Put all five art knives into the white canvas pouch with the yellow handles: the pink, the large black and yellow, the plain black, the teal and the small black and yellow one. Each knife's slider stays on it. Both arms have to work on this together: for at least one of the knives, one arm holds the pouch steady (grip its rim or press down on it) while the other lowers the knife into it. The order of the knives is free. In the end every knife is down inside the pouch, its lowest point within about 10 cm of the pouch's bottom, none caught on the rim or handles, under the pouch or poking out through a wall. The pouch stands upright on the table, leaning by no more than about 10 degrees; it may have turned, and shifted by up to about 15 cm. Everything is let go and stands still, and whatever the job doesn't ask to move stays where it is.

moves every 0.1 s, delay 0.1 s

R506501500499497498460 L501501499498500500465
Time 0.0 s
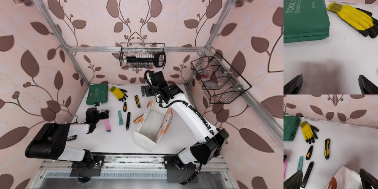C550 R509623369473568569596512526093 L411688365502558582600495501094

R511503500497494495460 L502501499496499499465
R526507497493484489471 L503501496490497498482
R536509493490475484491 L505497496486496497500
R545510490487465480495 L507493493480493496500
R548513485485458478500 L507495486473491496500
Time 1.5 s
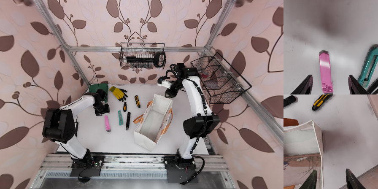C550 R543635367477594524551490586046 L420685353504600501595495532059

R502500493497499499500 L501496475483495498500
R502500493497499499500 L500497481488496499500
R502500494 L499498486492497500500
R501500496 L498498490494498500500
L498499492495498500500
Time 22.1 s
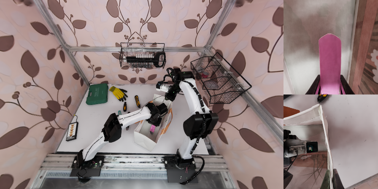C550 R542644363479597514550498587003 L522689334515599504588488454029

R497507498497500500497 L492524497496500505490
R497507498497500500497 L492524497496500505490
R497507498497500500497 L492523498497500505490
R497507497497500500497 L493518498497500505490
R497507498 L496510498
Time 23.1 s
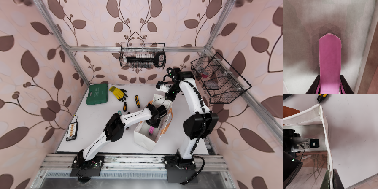C550 R542644363479597514550498587003 L520696333510600500588491454029

R497507498497500500497 L502496501
R498507497497500500497 L501498500
R498507497497500500497
R497507498497500500497
R497507498 L502492498502500499514
R498507497497500500497 L503485496503500499511
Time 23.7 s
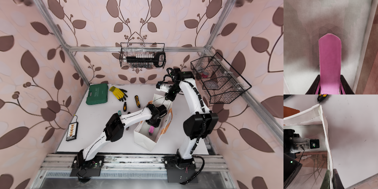C550 R542644363479597514550498587003 L520695333511599501588491454029

R498507498 L504465494505499497510
R497507498497500500497 L505445493508498496500
R497507498497500500497 L506422492513498494500
R498507497497500500497 L506406493517497492500
R498507498497500500497 L502398495520496490500
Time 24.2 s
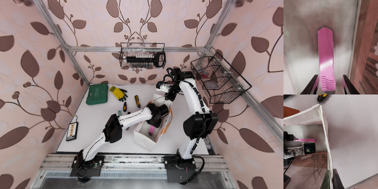C550 R542644363479597514550498587003 L522685331512599505588492453040

R497507498497500500497 L497399497521494489500
R497507497497500500497 L488401506521494489500
R498507498 L482401513520494488500
R498507498 L470409524518496490500
R498507498497500500497 L459417530516498492500
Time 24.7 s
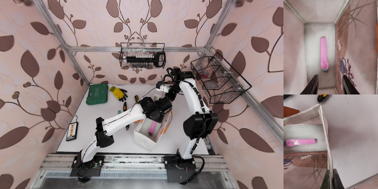C550 R542644363479597514550498587003 L522650331527592528587489453040

R497507498 L439441541511498499500
R498507498497500500497 L427458548507499504500
R497507497497500500497 L420487545501500508511
R498507498497500500497 L420511538495502512511
R498507498497500500497 L430538522488501512506
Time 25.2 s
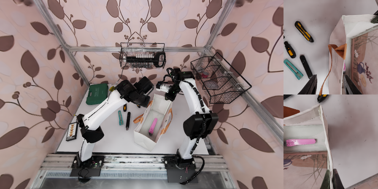C550 R542644363479597514550498587003 L497634349523590536590494458047

R498507498497500500497 L443550514485500508500
R498507498 L456563500482494505500
R497507498 L467567495483489502500
R498507498 L480565492486483500500
R498507497497500500497 L487562492489478500500
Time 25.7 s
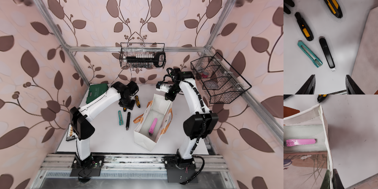C550 R542644363479597514550498587003 L471661352503599510594501467050

R497507498497500500497 L494551494494477499500
R498507498497500500497 L497546496495478500500
R498507498497500500497 L499536499497482500500
R498507498497500500497 L499528500498486500500
R497507498497500500497 L499518500499490500500
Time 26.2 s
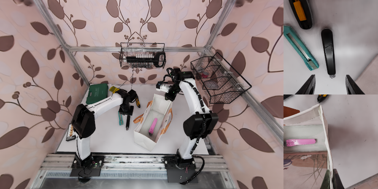C550 R542644363479597514550498587003 L468679349499600499599500488050

R497507498 L499510500500494500500
R498507498 L499507500500496500500
R497507498 L498507499499497500500
R497507498 L497507498499497501500
R498507498497500500497 L497507497499497501500
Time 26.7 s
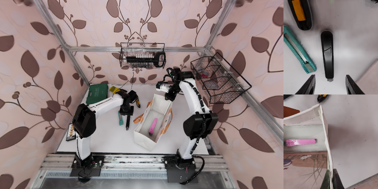C550 R542644363479597514550498587003 L468681349500600500600500493050

R498507498497500500497 L497506498
R497507498497500500497 L498504499
R497507498
R497507497497500500497
R498507498
